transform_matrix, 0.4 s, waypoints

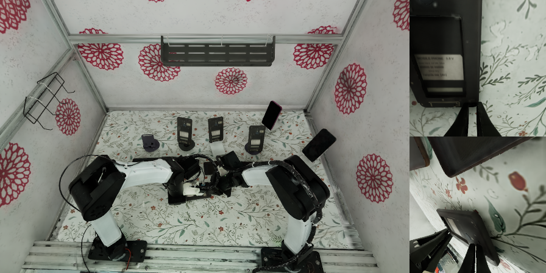R 244 -6 20, -4 70 -71, -24 -70 -67, 1. L 200 115 19, 0 4 -100, -98 -20 -1, 10. Camera -148 -35 867, 63 5 -78, 6 -100 -2
right matrix: 0.970 -0.238 -0.041 0.244 -0.142 -0.701 0.699 -0.006 -0.195 -0.672 -0.714 0.020; gripper: 0.001
left matrix: 0.203 -0.979 0.004 0.200 -0.978 -0.203 0.040 0.115 -0.038 -0.012 -0.999 0.019; gripper: 0.010

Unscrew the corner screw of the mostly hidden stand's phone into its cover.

right matrix: 0.969 -0.246 -0.039 0.244 -0.153 -0.712 0.685 -0.008 -0.196 -0.658 -0.727 0.017; gripper: 0.002
left matrix: 0.203 -0.979 0.002 0.200 -0.978 -0.202 0.042 0.115 -0.041 -0.010 -0.999 0.019; gripper: 0.008
